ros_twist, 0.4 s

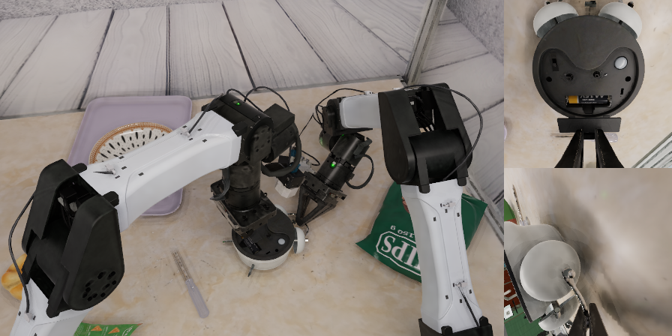R 327 -173 21, -44 62 -66, 34 -56 -75, 5. L 272 -49 103, -2 -1 -100, -91 -41 2, 10. Camera -123 0 718, 65 -10 -75, -16 -99 0

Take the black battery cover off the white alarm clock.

right_twist: {linear: {x: 0.000, y: 0.000, z: 0.001}, angular: {x: 0.00, y: 0.00, z: 0.00}}
right_gripper: {position: 0.001}
left_twist: {linear: {x: -0.001, y: 0.000, z: 0.000}, angular: {x: 0.00, y: 0.00, z: 0.00}}
left_gripper: {position: 0.006}
